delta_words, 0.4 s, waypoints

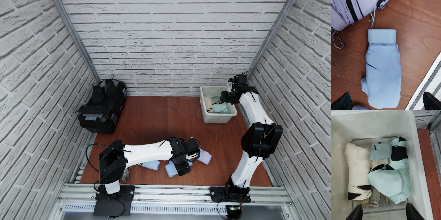R 394 642 602, 7 81 58, 99 0 -12, 53. L 76 762 227, 17 99 5, 38 -2 -92, 89. Camera 861, -1 78 62, 100 1 0

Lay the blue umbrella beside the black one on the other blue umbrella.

R right 0 tipaway 0 open 1 L left 3 down 79 away 2 ccw 1 tipleft 3 close 1
